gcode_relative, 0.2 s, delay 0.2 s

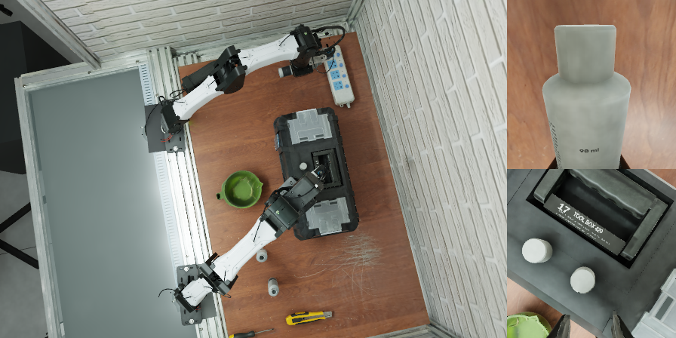R 410 0 225, 36 26 -90, 60 -80 1, 33. L 479 453 58, 3 11 -99, 14 -98 -10, 34. Camera 260 -65 1332, 1 13 -99, 99 -12 -1

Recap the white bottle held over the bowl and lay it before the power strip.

T1 G91 G1 X0.7 Y0.1 Z0.1 A0.2 B-0.2 C0.0 S33.4
T2 G91 G1 X0.6 Y-0.4 Z0.0 A-0.3 B-0.1 C0.0 S0.0
